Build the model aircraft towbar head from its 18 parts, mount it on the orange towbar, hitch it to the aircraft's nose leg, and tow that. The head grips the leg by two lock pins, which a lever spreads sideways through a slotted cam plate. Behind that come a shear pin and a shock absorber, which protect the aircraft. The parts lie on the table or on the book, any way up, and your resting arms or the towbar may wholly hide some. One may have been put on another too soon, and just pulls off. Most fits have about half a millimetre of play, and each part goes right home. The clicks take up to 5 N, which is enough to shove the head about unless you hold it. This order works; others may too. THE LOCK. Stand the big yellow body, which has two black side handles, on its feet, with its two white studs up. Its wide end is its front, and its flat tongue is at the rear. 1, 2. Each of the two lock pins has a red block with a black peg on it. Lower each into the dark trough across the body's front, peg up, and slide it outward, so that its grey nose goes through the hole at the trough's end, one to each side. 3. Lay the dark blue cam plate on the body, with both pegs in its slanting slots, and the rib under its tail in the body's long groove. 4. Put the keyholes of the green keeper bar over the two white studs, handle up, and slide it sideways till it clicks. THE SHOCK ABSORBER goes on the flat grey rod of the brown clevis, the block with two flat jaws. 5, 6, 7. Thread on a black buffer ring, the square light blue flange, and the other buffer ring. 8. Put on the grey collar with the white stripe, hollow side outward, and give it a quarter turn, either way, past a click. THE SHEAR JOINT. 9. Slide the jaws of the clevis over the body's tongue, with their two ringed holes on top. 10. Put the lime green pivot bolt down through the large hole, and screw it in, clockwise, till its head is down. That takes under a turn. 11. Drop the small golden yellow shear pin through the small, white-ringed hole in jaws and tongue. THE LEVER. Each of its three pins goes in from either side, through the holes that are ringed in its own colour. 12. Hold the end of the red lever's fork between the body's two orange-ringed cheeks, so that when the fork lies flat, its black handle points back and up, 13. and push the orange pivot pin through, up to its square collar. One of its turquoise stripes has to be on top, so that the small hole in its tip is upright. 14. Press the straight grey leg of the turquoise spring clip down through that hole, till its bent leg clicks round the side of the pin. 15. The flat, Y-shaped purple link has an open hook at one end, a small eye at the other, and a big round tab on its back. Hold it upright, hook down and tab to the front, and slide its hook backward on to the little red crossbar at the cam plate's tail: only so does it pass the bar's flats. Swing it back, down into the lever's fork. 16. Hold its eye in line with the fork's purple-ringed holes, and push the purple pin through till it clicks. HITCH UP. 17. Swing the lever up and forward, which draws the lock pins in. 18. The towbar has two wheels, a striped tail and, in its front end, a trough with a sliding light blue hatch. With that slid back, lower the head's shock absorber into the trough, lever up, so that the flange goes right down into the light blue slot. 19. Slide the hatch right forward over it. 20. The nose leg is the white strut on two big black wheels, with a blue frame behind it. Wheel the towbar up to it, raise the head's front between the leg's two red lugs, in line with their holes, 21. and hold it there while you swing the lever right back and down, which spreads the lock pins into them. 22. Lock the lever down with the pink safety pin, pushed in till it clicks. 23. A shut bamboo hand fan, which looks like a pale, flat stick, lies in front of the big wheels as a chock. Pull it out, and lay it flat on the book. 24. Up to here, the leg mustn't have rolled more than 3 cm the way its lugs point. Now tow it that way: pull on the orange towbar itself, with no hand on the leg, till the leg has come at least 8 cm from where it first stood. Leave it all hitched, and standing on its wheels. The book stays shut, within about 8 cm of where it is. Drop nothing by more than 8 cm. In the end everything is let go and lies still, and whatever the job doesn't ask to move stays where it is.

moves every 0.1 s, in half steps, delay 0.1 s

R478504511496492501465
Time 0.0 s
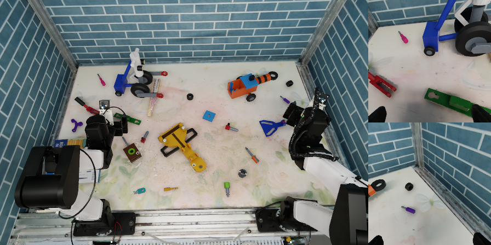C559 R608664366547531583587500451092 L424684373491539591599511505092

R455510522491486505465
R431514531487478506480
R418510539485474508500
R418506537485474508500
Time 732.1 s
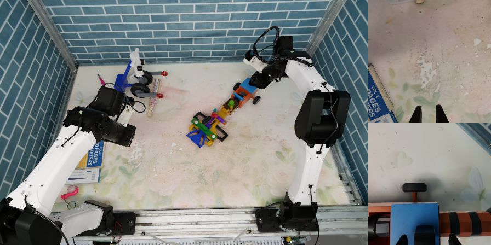C559 R568680412471586542571489570042 L449666337511594533595500470016

R494514499
R494514497
R494516497
R494516497
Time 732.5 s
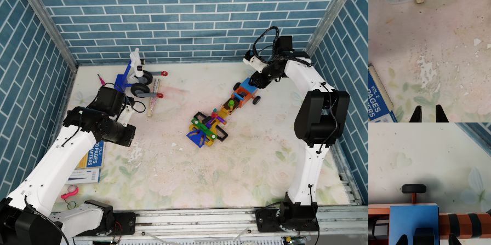C559 R568681412471586542571489570042 L449666337511594533595500470016

R496512497
R498508500
hold
hold
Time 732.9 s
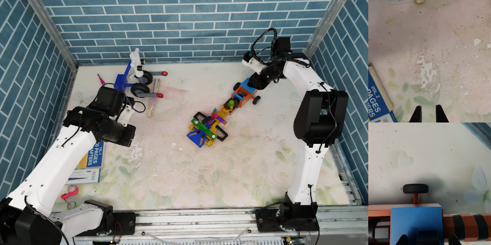C559 R568682411472586542571490569042 L449666337511594533595500470016

hold
R500500498498500500466
R500500498498500500466
R500500498498500500483
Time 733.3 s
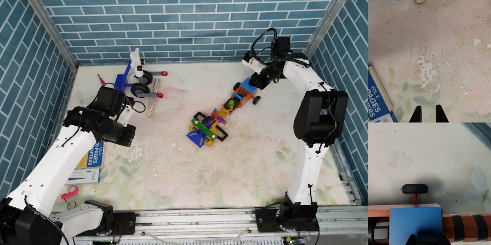C559 R568682412472586542571490569020 L449666337511594533595500470016

R500500498500500500489
R500498498500500500489
R500500498500500500489
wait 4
R491502491
R484502484
R475504474
R472504472
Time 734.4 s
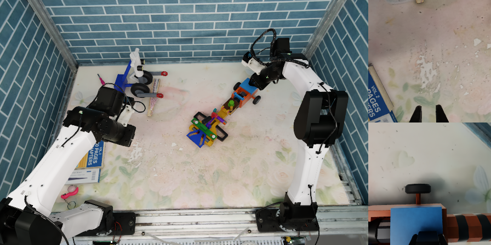C559 R566682410472586542571490569020 L449666337511594533595500470016

R470504470
R472506470
R472504472
R475504476
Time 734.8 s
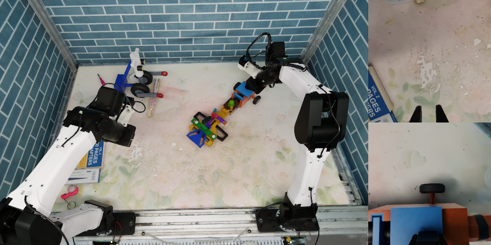C559 R561683405472586542571490569020 L449666337511594533595500470016

R479504479
R486502484
R486502486
R486502486
